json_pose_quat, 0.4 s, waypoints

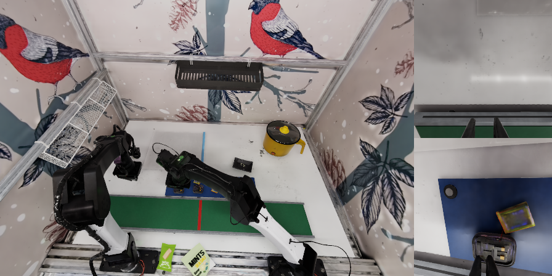R 288 171 41, 11 20 -97, -2 -98 -21, 4. L 297 364 78, -1 0 -100, 0 -100 0, 20. Camera -82 29 809, 66 2 -75, 4 -100 1
{"right": {"position": [0.288, 0.171, 0.041], "rotation": [0.104, -0.993, 0.015, -0.056], "gripper": 0.004}, "left": {"position": [0.297, 0.364, 0.078], "rotation": [0.001, 1.000, 0.001, -0.006], "gripper": 0.020}}

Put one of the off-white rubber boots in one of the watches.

{"right": {"position": [0.284, 0.173, 0.039], "rotation": [0.101, -0.993, 0.010, -0.058], "gripper": 0.000}}
